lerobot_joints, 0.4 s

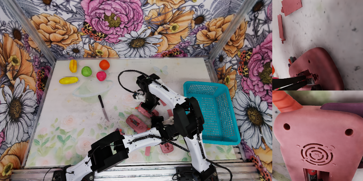R joints 31 134 110 -80 -5 -23, 332 -93 31, -25 -5 -97, 77 -61 -17, 3. L joints -69 135 100 -39 -48 20, 291 -113 33, 75 9 -65, -64 -10 -76, 0. Camera 31 6 843, 48 -2 -88, -3 -100 1
{"right_j1.pos": 30.7, "right_j2.pos": 134.2, "right_j3.pos": 110.1, "right_j4.pos": -80.1, "right_j5.pos": -5.1, "right_j6.pos": -23.1, "right_grip.pos": 4, "left_j1.pos": -68.6, "left_j2.pos": 134.9, "left_j3.pos": 99.7, "left_j4.pos": -38.6, "left_j5.pos": -47.7, "left_j6.pos": 20.0, "left_grip.pos": 0}

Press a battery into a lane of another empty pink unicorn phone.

{"right_j1.pos": 31.1, "right_j2.pos": 134.8, "right_j3.pos": 112.8, "right_j4.pos": -82.6, "right_j5.pos": -5.2, "right_j6.pos": -22.7, "right_grip.pos": 0, "left_j1.pos": -68.5, "left_j2.pos": 136.7, "left_j3.pos": 99.3, "left_j4.pos": -39.7, "left_j5.pos": -46.0, "left_j6.pos": 20.1, "left_grip.pos": 0}
